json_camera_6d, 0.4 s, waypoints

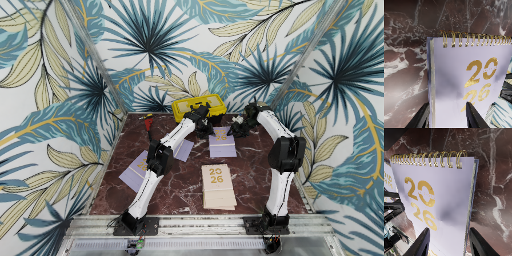R 243 46 836, -54 50 67, 84 34 42, 50. L 118 51 845, 57 43 69, 81 -40 -42, 47. Camera 797, 1 -62 -78
{"right": {"position": [0.243, 0.046, 0.836], "rotation": [0.016, -0.795, 0.606, 0.841, 0.338, 0.422], "gripper": 0.050}, "left": {"position": [0.118, 0.051, 0.845], "rotation": [-0.096, -0.806, 0.584, 0.813, -0.402, -0.421], "gripper": 0.047}}

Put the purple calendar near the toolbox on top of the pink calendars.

{"right": {"position": [0.215, 0.075, 0.770], "rotation": [-0.017, -0.783, 0.621, 0.800, 0.362, 0.479], "gripper": 0.050}, "left": {"position": [0.129, 0.080, 0.769], "rotation": [-0.060, -0.791, 0.609, 0.784, -0.415, -0.461], "gripper": 0.047}}
